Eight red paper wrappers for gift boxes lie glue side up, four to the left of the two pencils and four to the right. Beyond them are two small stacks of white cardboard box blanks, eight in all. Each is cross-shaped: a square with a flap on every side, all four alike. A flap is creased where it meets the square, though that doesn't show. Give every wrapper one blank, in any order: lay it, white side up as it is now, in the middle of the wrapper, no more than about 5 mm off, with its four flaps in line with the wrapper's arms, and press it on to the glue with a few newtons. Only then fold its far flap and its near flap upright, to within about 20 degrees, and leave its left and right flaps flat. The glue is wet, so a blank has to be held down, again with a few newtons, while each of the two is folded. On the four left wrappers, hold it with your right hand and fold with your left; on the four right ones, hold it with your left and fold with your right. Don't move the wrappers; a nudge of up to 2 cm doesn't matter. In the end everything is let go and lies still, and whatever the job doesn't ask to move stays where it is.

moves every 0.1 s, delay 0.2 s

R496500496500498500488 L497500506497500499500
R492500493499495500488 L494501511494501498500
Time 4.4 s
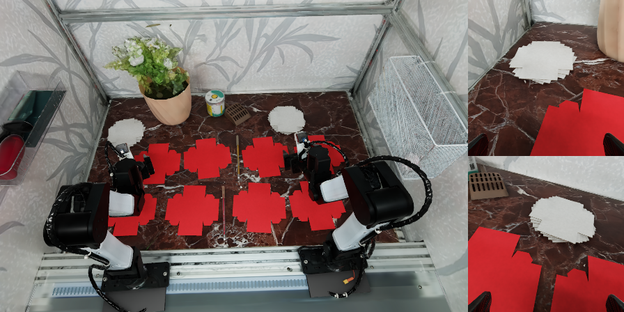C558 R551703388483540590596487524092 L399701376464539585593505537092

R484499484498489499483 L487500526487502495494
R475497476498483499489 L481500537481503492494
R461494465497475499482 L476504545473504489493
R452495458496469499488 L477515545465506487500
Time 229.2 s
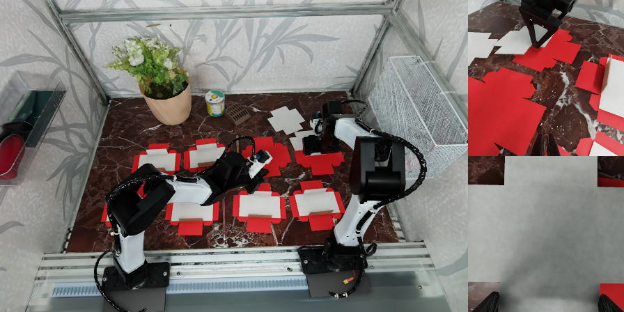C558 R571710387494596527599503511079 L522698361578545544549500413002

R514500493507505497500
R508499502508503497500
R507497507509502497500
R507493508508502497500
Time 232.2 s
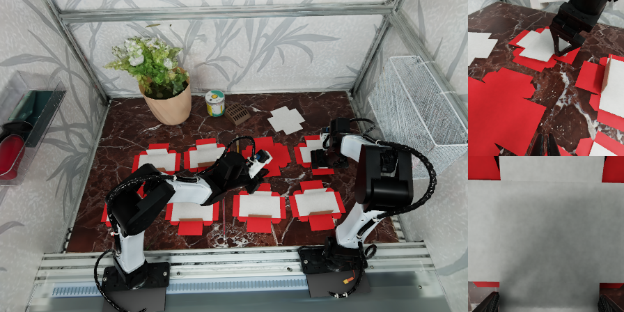C558 R578718379500596528600499502079 L522698361578545544549500413002

R498508499495499500500
R498506499496499500500
R499505499496499500500
R499505499496499500500
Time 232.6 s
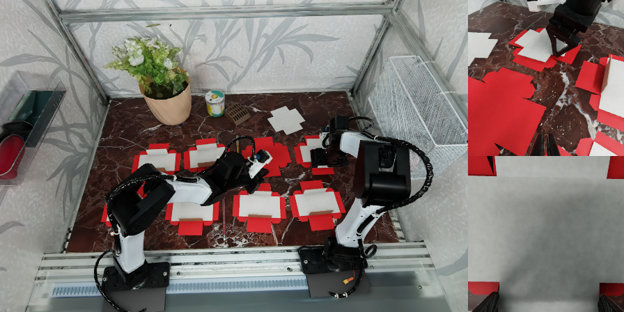C558 R578719380500597525600499502079 L522698361578545544549500413002

R499505499496499500500
R499504499497499499500
R499502499
R499501499
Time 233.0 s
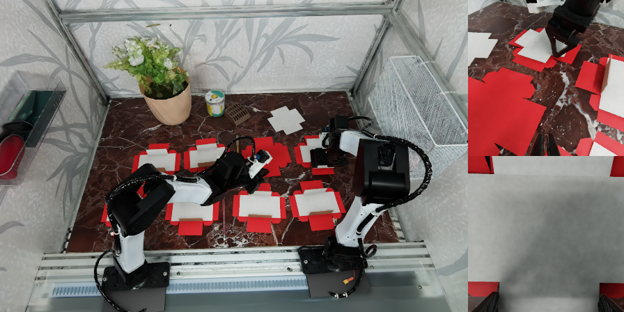C558 R578720380500597523600499502079 L522698361578545544549500413002

hold
hold
hold
hold
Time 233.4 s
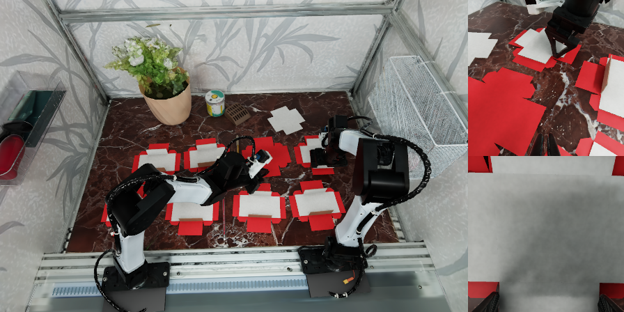C558 R578720380501597522600498502079 L522698361578545544549500413002

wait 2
R499500499500500501514 L504501503
R499500499500500501513 L509502505
R499500500500500501509 L520504511
L530502518
R500491500 L541501524
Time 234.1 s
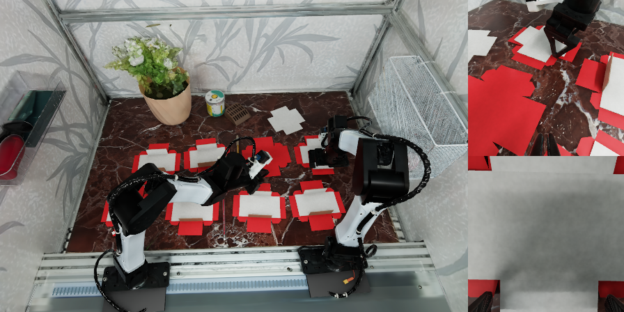C558 R578720379501598522600498503090 L523700361577546544549500413002

R500483500 L546504524
R500473500 L550509526
R500466500 L551513526
R500469499502502501500 L551515527498499501500
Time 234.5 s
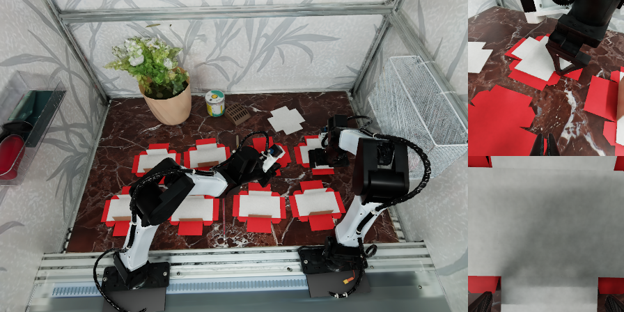C558 R578719379501598520600498503090 L536701369579543544549501413002

R501477498501504501500 L549516526
R502488494498515504480 L545516524497499502500
R504495491496526507480 L542516522497499503500
R506497489494540511466 L536515518497499503500
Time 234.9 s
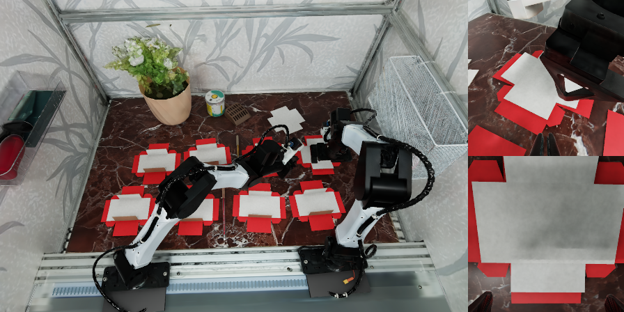C558 R578712379501598521600498501087 L553705379580541545549501413002

R508499488492549513476 L532515516497499503500
R510502486490558516464 L524515511496499504500
R509506484488563518476 L520514509496499504500
R507507482488564518468 L514514505496499504500
